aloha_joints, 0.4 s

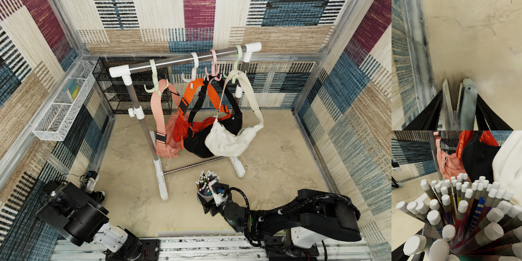R joints 76 88 20 51 39 10, 195 6 105, 80 55 -25, 57 -82 0, 84. L joints 57 92 46 -35 23 64, 206 506 20, 41 -8 -91, -15 -99 2, 53. Camera -110 55 881, 62 0 -78, -2 -100 -1
[0.999, 1.598, 0.798, -0.605, 0.402, 1.122, 0.57, 1.326, 1.543, 0.341, 0.899, 0.682, 0.183, 0.92]

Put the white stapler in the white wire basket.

[0.998, 1.598, 0.798, -0.603, 0.402, 1.121, 0.36, 1.326, 1.543, 0.341, 0.899, 0.682, 0.183, 0.86]
